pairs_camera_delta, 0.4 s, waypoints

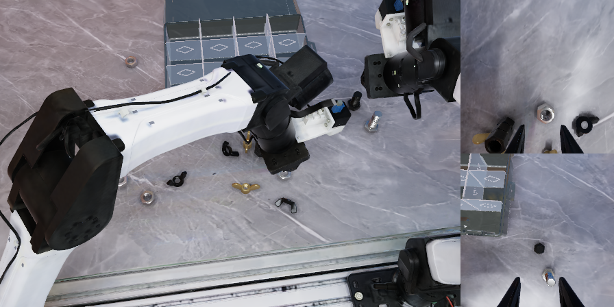R 251 -129 727, -8 -10 99, 99 -12 6, 40. L 99 7 736, 30 37 88, 31 84 -46, 38. Camera 706, 0 -49 -87

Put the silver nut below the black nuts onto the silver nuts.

R: position x=+0 y=+0 z=+0 rotation rx=+0.1 ry=+0.1 rz=+0.0 grip=+1 | L: position x=-5 y=+10 z=+6 rotation rx=-0.9 ry=-1.6 rz=+2.0 grip=+1
